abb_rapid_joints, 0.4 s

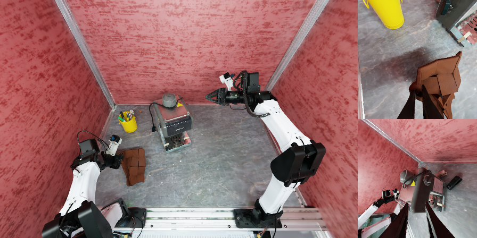R joints 9 108 108 -36 -52 22, 462 -93 341, 37 85 -38, 47 -52 -71, 28. L joints 29 65 38 -38 26 36, 253 359 107, 53 -19 -82, -26 -96 6, 9. Camera -53 59 798, 64 0 -77, 0 -100 1
T_ROB_R: MoveAbsJ [9.2,107.7,108.1,-35.6,-51.7,21.7], vmax, fine, tool0;
T_ROB_R: g_MoveTo 27.9;
T_ROB_L: MoveAbsJ [29.2,65.4,38.2,-38.0,25.7,36.2], vmax, fine, tool0;
T_ROB_L: g_MoveTo 9.1;

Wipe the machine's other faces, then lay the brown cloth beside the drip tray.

T_ROB_R: MoveAbsJ [8.2,106.5,107.9,-34.0,-48.1,21.2], vmax, fine, tool0;
T_ROB_R: g_MoveTo 28.1;
T_ROB_L: MoveAbsJ [35.9,84.4,37.9,-29.4,34.1,42.0], vmax, fine, tool0;
T_ROB_L: g_MoveTo 0.0;
